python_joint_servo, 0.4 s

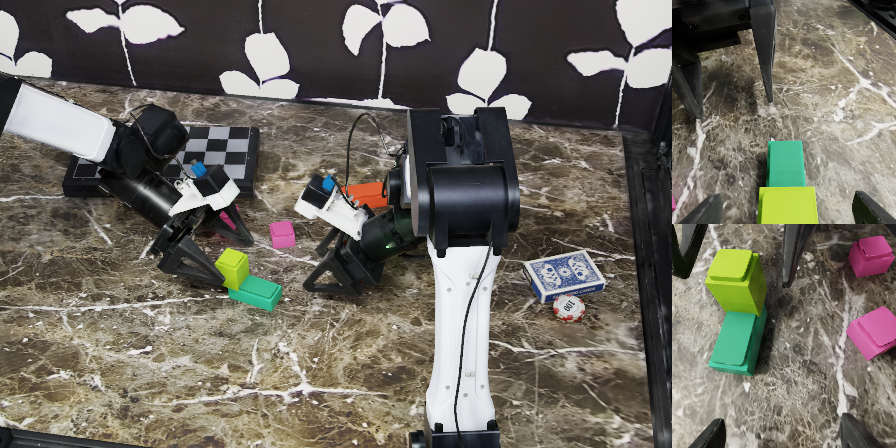R joints 13 111 61 -27 -51 -66, 328 -102 38, -1 79 -62, 99 -7 -10, 67. L joints -24 118 73 -30 59 73, 306 12 60, -23 -84 -49, -97 26 1, 75. Camera -565 -276 937, 73 12 -67, 16 -99 0
right.servo_j([0.229, 1.932, 1.070, -0.470, -0.886, -1.148])
right.gripper.move(0.067)
left.servo_j([-0.422, 2.059, 1.266, -0.527, 1.023, 1.271])
left.gripper.move(0.075)

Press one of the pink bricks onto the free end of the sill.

right.servo_j([0.238, 2.241, 1.665, -1.007, -0.934, -1.573])
right.gripper.move(0.068)
left.servo_j([-0.388, 2.105, 1.212, -0.427, 1.138, 1.285])
left.gripper.move(0.076)
